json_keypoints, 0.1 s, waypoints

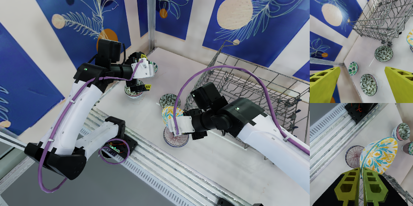R 135 44 199, 1 46 -89, 68 65 34, 4. L 228 272 294, 81 -31 -50, -59 -53 -61, 93. Camera -129 6 708, 49 31 -82, 54 -84 0
{"right": {"points": [134.0, -10.2, 305.8, 127.3, 36.7, 194.9, 143.5, 52.3, 203.1]}, "left": {"points": [130.8, 309.3, 353.7, 194.6, 241.8, 259.0, 260.7, 301.4, 328.4]}}

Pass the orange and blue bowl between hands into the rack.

{"right": {"points": [122.9, -42.7, 331.2, 113.6, 17.3, 227.2, 126.1, 30.4, 235.5]}, "left": {"points": [117.6, 302.2, 349.4, 172.7, 224.5, 257.1, 245.4, 273.8, 328.0]}}
